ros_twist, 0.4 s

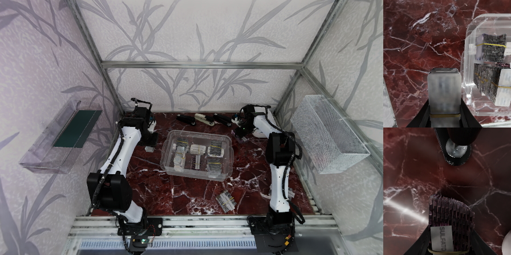R 517 -249 27, 25 14 -96, 50 -87 0, 44. L 343 274 187, 30 -4 -95, -14 -99 0, 36. Camera -120 76 883, 63 -1 -77, -1 -100 1

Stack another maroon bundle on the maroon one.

right_twist: {linear: {x: -0.009, y: -0.002, z: 0.043}, angular: {x: 0.00, y: 0.04, z: 0.00}}
right_gripper: {position: 0.000}
left_twist: {linear: {x: 0.000, y: 0.000, z: 0.000}, angular: {x: 0.00, y: 0.00, z: 0.00}}
left_gripper: {position: 0.023}
